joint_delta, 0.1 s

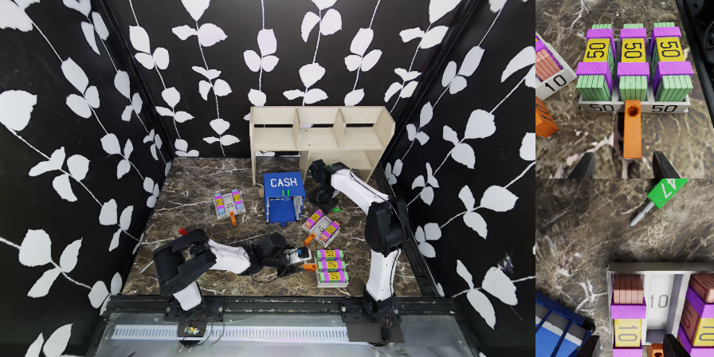R joints 23 114 96 -71 2 67, 356 -166 91, 2 -2 -100, -72 -70 0, 50. L joints -61 95 34 24 19 19, 145 -71 52, 7 -82 -56, -100 -5 -6, 45. Camera -134 55 883, 64 0 -77, 1 -100 1

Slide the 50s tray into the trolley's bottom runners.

R500503500502499500501 L506515482529525485499
